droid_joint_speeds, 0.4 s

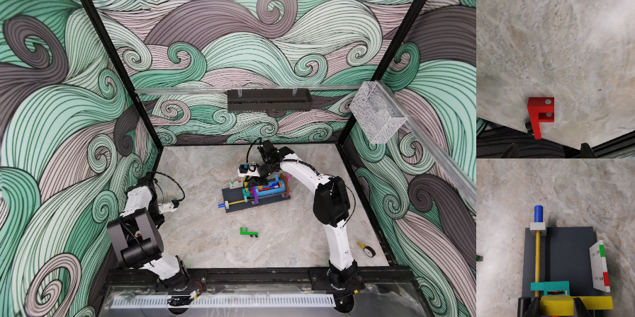R joints 30 125 111 -58 -41 -65, 365 33 143, -13 68 -72, 98 20 0, 25. L joints 26 92 60 -61 -15 77, 211 451 71, -16 20 -97, -78 -62 0, 50. Camera -114 61 905, 64 1 -77, -1 -100 -2

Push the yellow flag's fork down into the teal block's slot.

[0.02, 0.02, -0.06, 0.10, 0.01, 0.03, 0.99, 0.00, 0.00, 0.00, 0.00, 0.00, 0.00, 0.47]
